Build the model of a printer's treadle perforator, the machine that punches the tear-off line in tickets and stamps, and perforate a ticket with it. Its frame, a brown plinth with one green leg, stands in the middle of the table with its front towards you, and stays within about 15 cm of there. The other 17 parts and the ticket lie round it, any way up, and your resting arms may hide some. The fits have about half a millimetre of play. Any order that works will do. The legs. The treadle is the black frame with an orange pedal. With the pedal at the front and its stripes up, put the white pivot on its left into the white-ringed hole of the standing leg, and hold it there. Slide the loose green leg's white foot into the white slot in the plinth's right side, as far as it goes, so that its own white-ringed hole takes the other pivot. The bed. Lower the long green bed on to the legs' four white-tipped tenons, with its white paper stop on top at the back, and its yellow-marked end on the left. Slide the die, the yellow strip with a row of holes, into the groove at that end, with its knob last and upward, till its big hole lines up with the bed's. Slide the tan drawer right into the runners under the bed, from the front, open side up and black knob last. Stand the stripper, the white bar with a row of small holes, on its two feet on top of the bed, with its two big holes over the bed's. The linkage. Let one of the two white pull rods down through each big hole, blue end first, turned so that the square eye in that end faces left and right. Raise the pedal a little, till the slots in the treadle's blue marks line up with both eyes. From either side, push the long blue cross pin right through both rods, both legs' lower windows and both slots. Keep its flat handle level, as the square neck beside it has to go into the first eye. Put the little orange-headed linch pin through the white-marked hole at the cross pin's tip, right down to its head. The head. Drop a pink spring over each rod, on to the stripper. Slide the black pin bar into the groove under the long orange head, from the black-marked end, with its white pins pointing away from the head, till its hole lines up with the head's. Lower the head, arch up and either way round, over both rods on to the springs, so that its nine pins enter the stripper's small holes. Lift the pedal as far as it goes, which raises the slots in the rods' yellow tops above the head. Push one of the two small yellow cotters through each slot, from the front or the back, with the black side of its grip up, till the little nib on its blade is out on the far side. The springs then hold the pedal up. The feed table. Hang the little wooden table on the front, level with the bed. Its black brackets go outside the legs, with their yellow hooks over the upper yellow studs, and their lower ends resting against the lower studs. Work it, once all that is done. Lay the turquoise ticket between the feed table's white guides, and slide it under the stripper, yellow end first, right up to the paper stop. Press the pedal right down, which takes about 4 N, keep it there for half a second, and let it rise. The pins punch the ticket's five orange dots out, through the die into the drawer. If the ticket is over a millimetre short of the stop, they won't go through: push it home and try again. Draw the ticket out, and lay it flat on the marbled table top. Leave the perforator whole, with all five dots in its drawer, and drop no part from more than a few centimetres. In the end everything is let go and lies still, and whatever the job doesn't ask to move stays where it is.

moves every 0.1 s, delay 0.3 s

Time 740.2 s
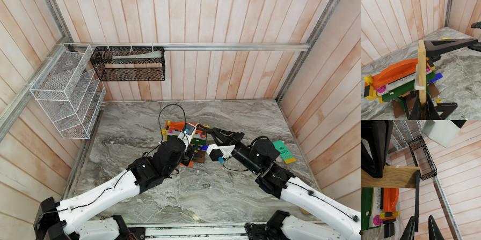C550 R531640357432501574528408527019 L512653355545541579584510447006

R508505493497501498500 L498498501
R507507494497501497500 L497500501
R507510494496501497500 L497500500
R506515495495501496500 L497500500
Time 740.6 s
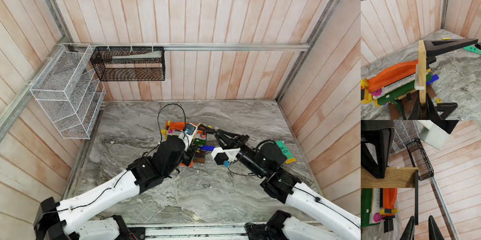C550 R534638354432497573530408525019 L513652355549539578583508445006

R506518495494501496500 L497500500
R506519496494501495500 L498500500
R505517497494501496500
R503517500494501496500
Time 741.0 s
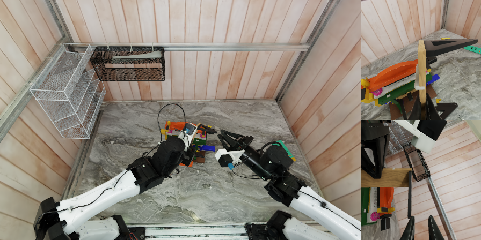C550 R537636351432495573532408523019 L513652355548540578583508445006

R501518502494501495500
R500518502494501495500
R499517502494501496500
R499516502494501496500
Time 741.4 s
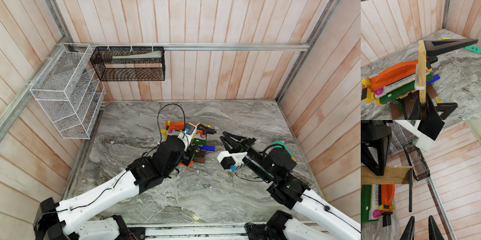C550 R538636349432495573532408523019 L512652355547539579583509446006

R500514502495501497500
R500511502496500497500
R499507501
R499503500
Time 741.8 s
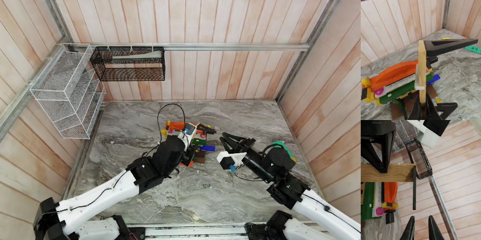C550 R538638350433498574530408525019 L512652355547539579584508446006

hold
R500497500
R499497500
R500496500
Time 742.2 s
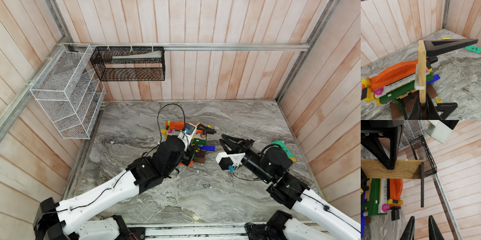C550 R538641350433503574527408528019 L512652355547539579584508446006

R500496500
R500496499
R500496499
R500496499
R500496499
R500496499 L492499500506502511495
R500496499 L484497500512503522495
R500496499 L467494500518500535495
R500497499 L454493501522496544495
R500497499 L454489500526494545495
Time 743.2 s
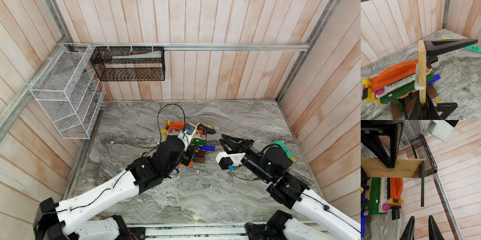C550 R538641350433503574527408528019 L512651355547539579583512445006

R500496500 L460487499528495545495
R500497500 L475483500531494541495
R500497500 L488476500534495535495
R500497500 L502474500536495529495
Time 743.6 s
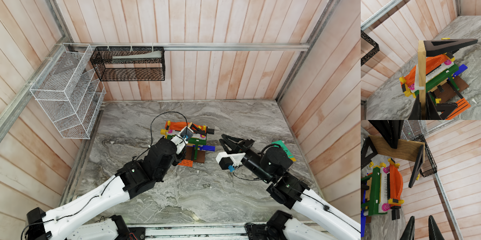C550 R538641350433503574527408528019 L499647355532534589574550454006

R500497500 L509473498537495524495
R500497500 L517490496533496520495
R500498500 L523510494528497518495
L521534497520496517495
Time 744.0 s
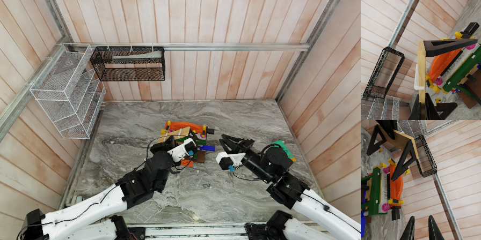C550 R538641350433503574527408528019 L496646354521515597549584476006

L515546500515495515495
L508546506510495511495
L504545510506496508495
L503540511503498511495
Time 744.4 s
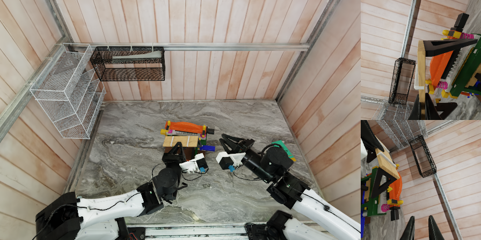C550 R538641350433502574528408528019 L503657353519499598525597496006

L502540512500499515495
L503528514500500511495
L505518516501502506495
L507507511502503502495
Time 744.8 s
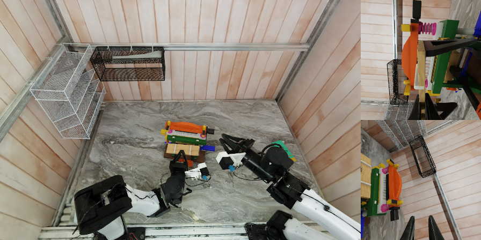C550 R538640350433502574528408527019 L504676356515500599507600499006

L509500506503504499495
L511495502503504498495
L510495502502504498495
L509497502501503499495
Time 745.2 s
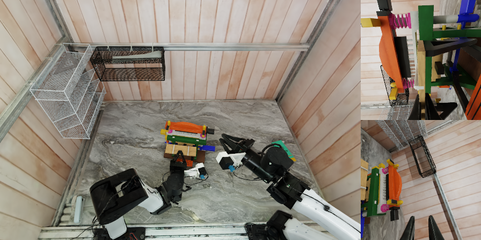C550 R538640350433502574528408527019 L503683360513503599498600497006

L508498501501503499495
L506499501
L504501501
L502501500
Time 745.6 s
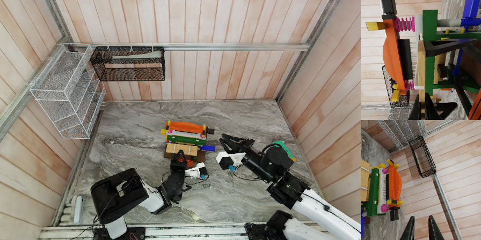C550 R538640350433502574528408527019 L504682361514501599499600499006

hold
hold
hold
hold
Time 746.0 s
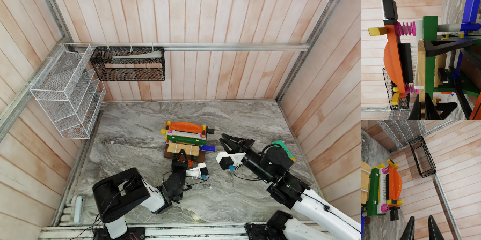C550 R538640350433502574528408527019 L505682361516501599499600499006

hold
L500500503
L501500505
L502500507
L502501507500501500495
L502502505
L501502502
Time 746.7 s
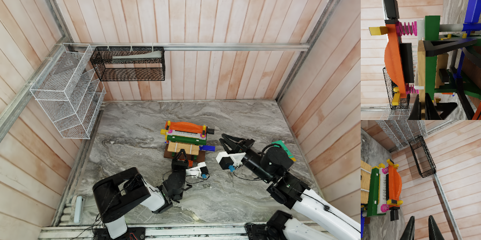C550 R538640350433502574528408527019 L505682362516500599500600500006

L502501501
hold
hold
hold
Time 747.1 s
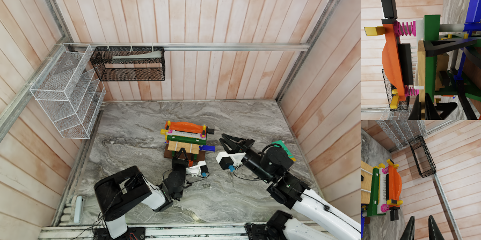C550 R538640350433502574528408527019 L506682363516500599500600500006

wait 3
L500500501
L500500502
L500500503
L500500503
L500500503
L501500503
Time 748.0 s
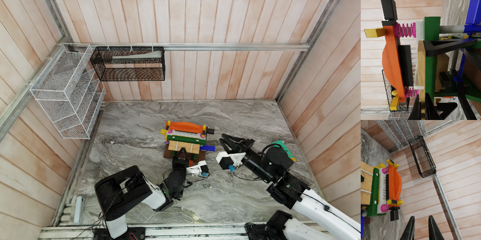C550 R538640350433502574528408527019 L506682364517500599500600500006

L501501505
L502501506
L501501504
L501501502
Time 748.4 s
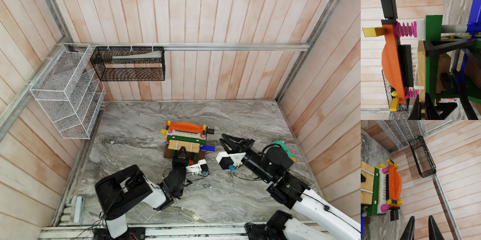C550 R538640350433502574528408527019 L506682365517500599500600500006

hold
hold
hold
hold
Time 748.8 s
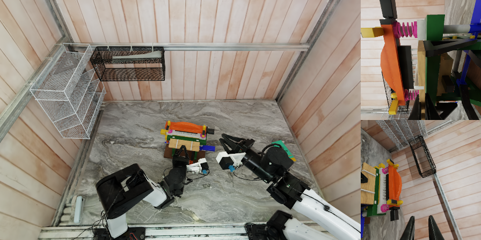C550 R538640350433502574528408527019 L506682366517500599501600500006

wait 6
L501501502
L501501505
L501501506
L501501504
L500502502
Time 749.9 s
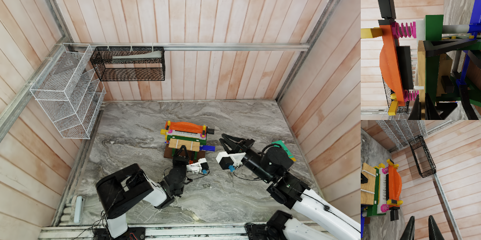C550 R538640350433502574528408527019 L506682366517500599500600500006

L500502500
hold
hold
hold
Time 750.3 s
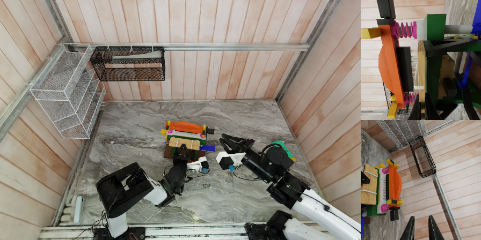C550 R538640350433502574528408527019 L507682368517500599500600500006

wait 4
L501501499
L501502497501499499495
L501503497
L500502498502499499495
L499501498
L500502498
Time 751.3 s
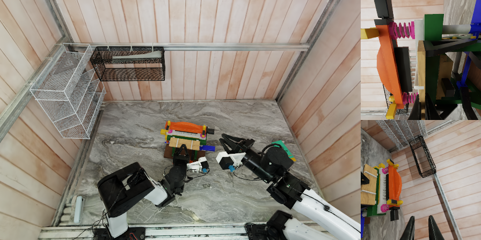C550 R538640350433502574528408527019 L507683368517500599500600500006

L499503500499500500495
L498504502496500501495
L499504501496500501495
L500504500496500501495
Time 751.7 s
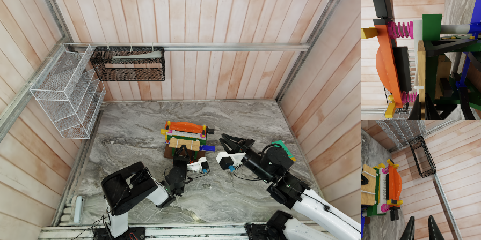C550 R538640350433502574528408527019 L507683368516499599501600501006

L500503500
L501503500
L500503500
L500503500
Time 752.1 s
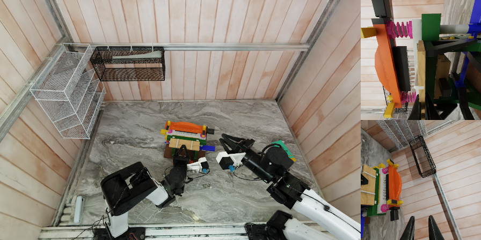C550 R538640350433502574528408527019 L507684368516500599501600500006

L500503500
L500503500
L500503500
L500503500
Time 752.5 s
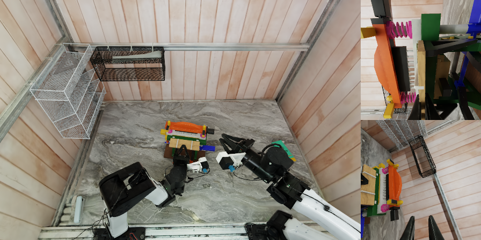C550 R538640350433502574528408527019 L507684368516501599501600499006

L500503500
L500503500
L500503500
R504515509492503496500 L500503500500500501514
R508531518485506491500 L500502500500500500514
R517544530475512487508 L500502500500500500511
R524546536470515486508 L499497500
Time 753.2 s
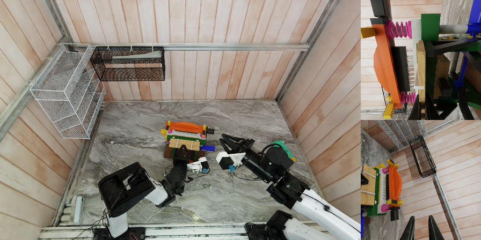C550 R538641350433502574528408528019 L507684368516502599500600498007

R534542542468519488510 L499495491502500498500
R543540544467522490506 L498494481502500498500
R550536540468524492509 L495494474502500498500
R553535536468524494506 L493493470502499498500
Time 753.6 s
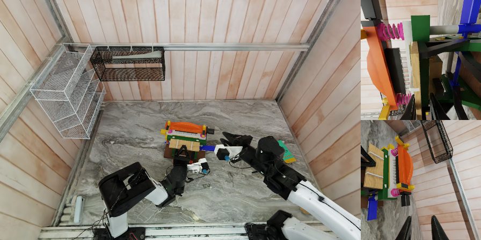C550 R543652360443526578522413544027 L507686368516505599498600496019

R556536529467524495508 L492493479502498498500
R559536524467525497505 L492492489502497498500
R561536516467525498508 L492489497503496497500
R563536510467525499506 L492488498503497496500
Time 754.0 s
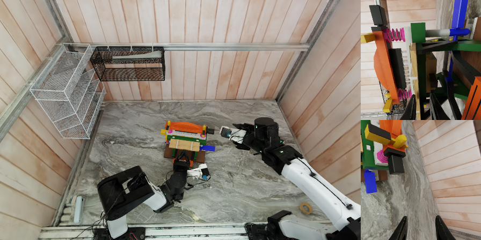C550 R559662376467553578530427562038 L507687361519505598497600495019

R564537502466525500509 L493488498503497496500
R564536498466526501506 L493488498503498496500
R563536491467526503509 L494489498503498496500
R563536486468526504506 L496491499502499497500
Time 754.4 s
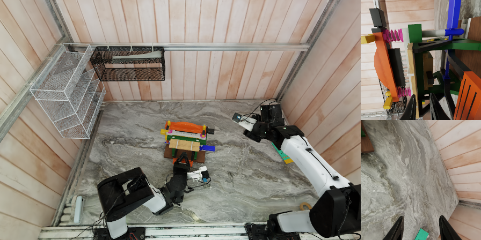C550 R579671385488574566547445569048 L507687360518505598497600495019

R563536483470526505509 L498495499
R562535484472526505506
R561536485475525506510
R560536485477524506507
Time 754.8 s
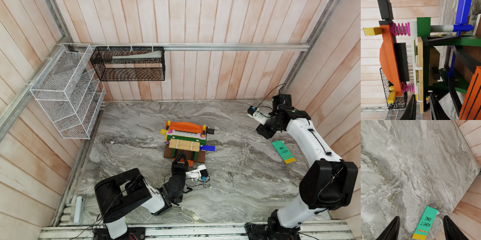C550 R601680389502589546568465564060 L505685359516503599500600497019

R553539478477522507510
R545540472477520508507
R532538469478516508508
R523535468479513508505
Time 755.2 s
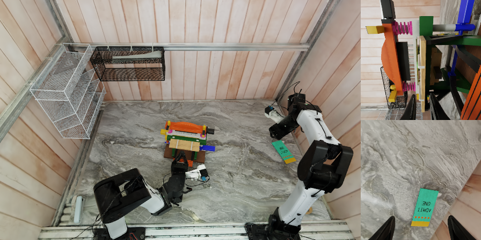C550 R623690389507596527585480548072 L505684359516502599501600498019

R513529472483510507506
R508525475485507506500
R502516479488504505500
R498510482490502504500
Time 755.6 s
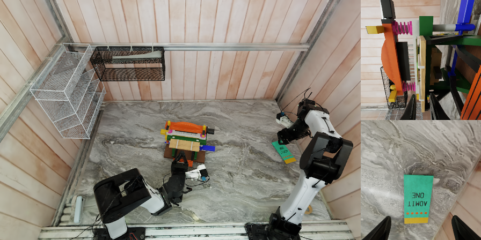C550 R636702384505599512594491534082 L505684359516502599501600498019

R495506484491501504500
R495504484491501503500
R495504484491500503500
R495504485491500503500
